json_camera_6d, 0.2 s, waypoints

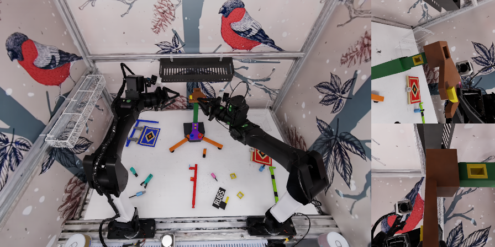R 64 -103 757, -74 -51 44, 1 65 76, 8. L -49 -115 750, 86 -15 49, 41 -37 -83, 47. Camera 876, -1 -65 -76
{"right": {"position": [0.064, -0.103, 0.757], "rotation": [0.668, -0.573, 0.475, 0.010, 0.645, 0.764], "gripper": 0.008}, "left": {"position": [-0.049, -0.115, 0.750], "rotation": [-0.304, -0.916, 0.260, 0.406, -0.372, -0.835], "gripper": 0.047}}

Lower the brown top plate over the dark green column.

{"right": {"position": [0.063, -0.099, 0.762], "rotation": [0.663, -0.578, 0.476, 0.004, 0.639, 0.770], "gripper": 0.000}, "left": {"position": [-0.049, -0.116, 0.750], "rotation": [-0.305, -0.916, 0.260, 0.407, -0.372, -0.834], "gripper": 0.048}}
